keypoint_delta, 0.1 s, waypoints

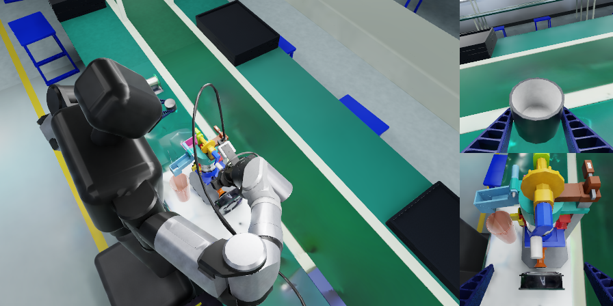R -17 889 499, -44 70 56, 79 0 62, 102. L -288 1097 963, 88 17 44, 41 15 -90, 53. Camera 1228, 0 84 53, 100 0 0

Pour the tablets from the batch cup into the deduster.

R500501501496499496503499502 L488513514494497519504503491
